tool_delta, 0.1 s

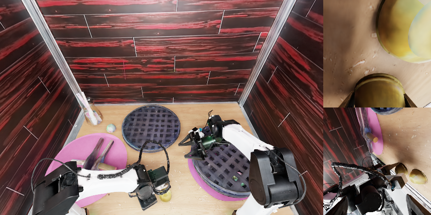R 86 626 345, -92 39 -11, 40 87 -28, 77. L -90 781 194, -1 100 0, 49 0 -87, 59. Camera 796, -2 71 70, 100 3 0

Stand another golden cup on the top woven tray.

R493495501503497505499 L500500500500500500499
